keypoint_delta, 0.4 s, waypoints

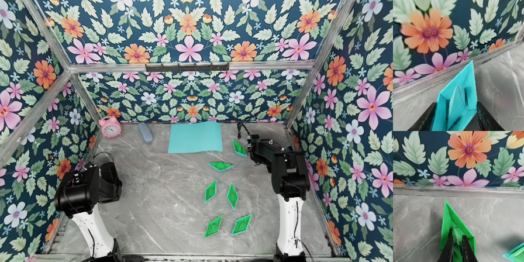R 398 856 496, 83 55 1, 3 -2 -100, 10. L -526 864 464, -80 36 48, 52 1 86, 49. Camera 910, -2 76 65, 100 3 0

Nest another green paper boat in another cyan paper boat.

R444426471473498570492499583 L547492472592496551553496601
